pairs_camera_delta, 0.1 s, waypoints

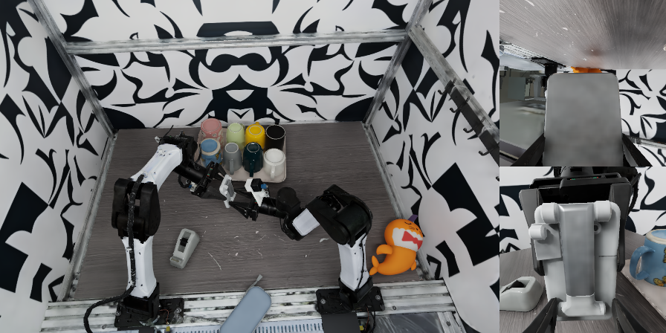R -49 103 976, -96 -23 18, 29 -74 60, 52. L -77 75 950, 84 49 24, 28 -76 58, 65. Camera 983, 0 -57 -82

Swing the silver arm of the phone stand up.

R: position x=-3 y=+3 z=+4 rotation rx=+0.2 ry=+0.1 rz=-0.3 grip=+2 | L: position x=+0 y=+0 z=+2 rotation rx=+0.5 ry=+0.1 rz=+0.2 grip=-10
